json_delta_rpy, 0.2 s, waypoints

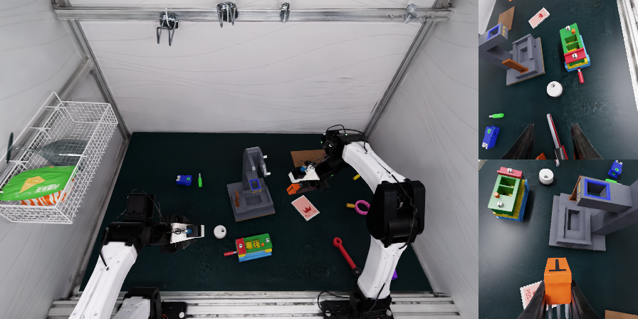R 359 -160 148, -8 63 -77, 94 29 15, 22. L 194 188 153, 31 -67 -68, -92 -3 -38, 43. Camera -121 56 877, 64 -1 -77, -1 -100 1

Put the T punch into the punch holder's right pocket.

{"right": {"position": {"x": -39.4, "y": 49.7, "z": 10.9}, "rotation": {"roll": 5.4, "pitch": 2.5, "yaw": 4.7}, "grip": 0.10}, "left": {"position": {"x": 2.8, "y": -17.0, "z": 11.5}, "rotation": {"roll": 3.7, "pitch": -8.3, "yaw": -8.1}, "grip": 0.52}}
